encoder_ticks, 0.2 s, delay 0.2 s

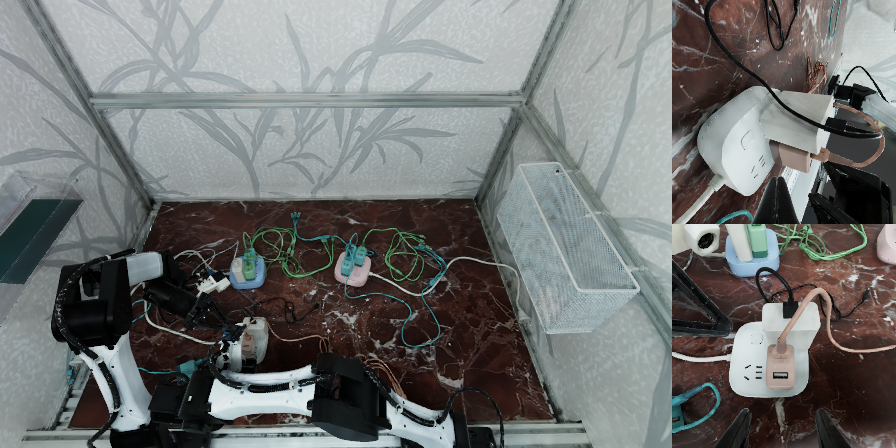R joints 86 135 113 -67 47 87, 165 143 96, 73 -5 -68, -6 -100 1, 47. L joints 8 117 68 -78 52 43, 255 206 78, -27 -82 -50, -14 -48 87, 0. Camera -113 -64 902, 64 -1 -77, -1 -100 0
3022,3584,3333,1291,2588,3043,47,2141,3382,2826,1163,2635,2539,0

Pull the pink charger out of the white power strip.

3020,3585,3335,1282,2591,3043,47,2140,3382,2825,1163,2635,2537,0
